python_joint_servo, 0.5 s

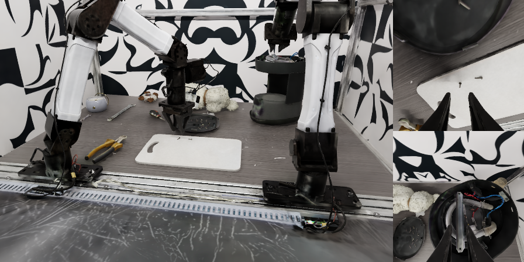R joints 8 104 106 -47 3 4, 496 -254 280, 70 3 -71, 4 -100 -1, 22. L joints -41 112 79 -53 0 -18, 266 56 47, 1 -2 -100, -42 -91 1, 28. Camera -550 -138 393, 91 15 -39, 16 -99 0
right.servo_j([0.133, 1.811, 1.842, -0.820, 0.055, 0.065])
right.gripper.move(0.022)
left.servo_j([-0.718, 1.952, 1.380, -0.932, -0.004, -0.318])
left.gripper.move(0.028)

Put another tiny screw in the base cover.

right.servo_j([0.133, 1.851, 1.880, -0.773, 0.052, 0.037])
right.gripper.move(0.023)
left.servo_j([-0.718, 1.969, 1.380, -0.922, -0.004, -0.329])
